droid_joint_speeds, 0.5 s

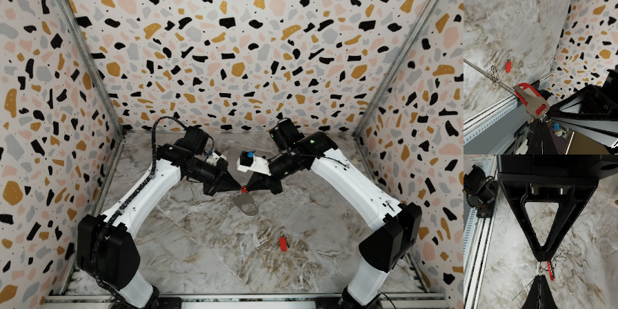R joints 32 104 105 -69 -39 -48, 281 2 250, -9 69 -72, 99 2 -11, 2. L joints -24 93 86 -56 52 -48, 284 40 249, -5 -84 -54, 23 -54 81, 2. Camera -115 75 875, 64 -2 -77, -1 -100 2

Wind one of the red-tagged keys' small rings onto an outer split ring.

[0.00, 0.00, -0.01, 0.00, 0.00, 0.00, 1.00, -0.01, 0.00, -0.02, 0.02, 0.00, -0.02, 1.00]
